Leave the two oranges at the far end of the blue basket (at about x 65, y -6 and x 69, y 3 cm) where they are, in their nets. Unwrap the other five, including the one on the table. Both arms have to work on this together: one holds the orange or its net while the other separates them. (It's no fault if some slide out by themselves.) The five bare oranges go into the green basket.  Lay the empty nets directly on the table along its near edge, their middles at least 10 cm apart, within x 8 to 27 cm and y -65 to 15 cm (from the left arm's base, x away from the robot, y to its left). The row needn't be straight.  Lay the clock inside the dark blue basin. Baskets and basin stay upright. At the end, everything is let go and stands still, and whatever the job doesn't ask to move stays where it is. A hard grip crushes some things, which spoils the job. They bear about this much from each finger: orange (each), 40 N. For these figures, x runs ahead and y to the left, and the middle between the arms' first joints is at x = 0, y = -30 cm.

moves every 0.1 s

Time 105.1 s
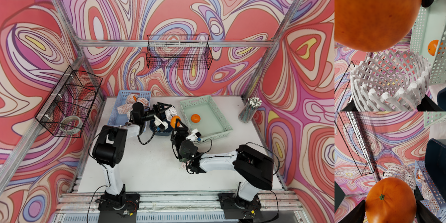C551 R514662366482495598480598502066 L508665390595500531499600504069

R502508497 L501501505
R501510497 L501500504
R501510497 L501500504
R501511497 L501500504
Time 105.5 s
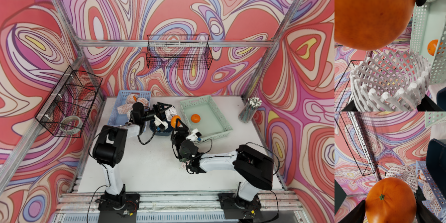C551 R515661366483494598480598502066 L508665390595500532499600504069

R501511497 L501500504
R501511497 L501500504
R500511497498500497500 L501500504
R500511497498500497500 L501499503
R500510497 L500500503
R501510498 L500500501
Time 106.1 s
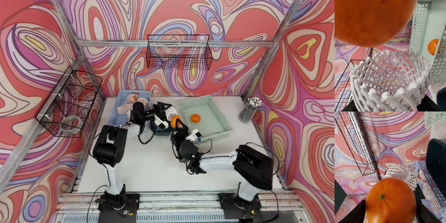C551 R515661366483494598480598502066 L508665391595500532499600504069

R501510498
R501510498
R501510498
R501510498
R501509499
R500507499
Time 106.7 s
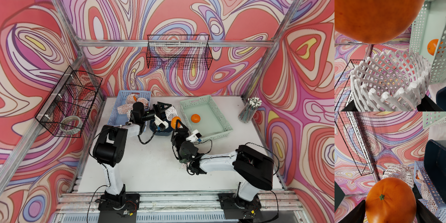C551 R515663366483495598481598502066 L508665391595500532499600503069

R500505500
R499504500
R499504500
R500504500
R500504498 L500500501
R501504496 L500500502
R505505496499501496500 L499500504
R510505498499501492500 L498501505
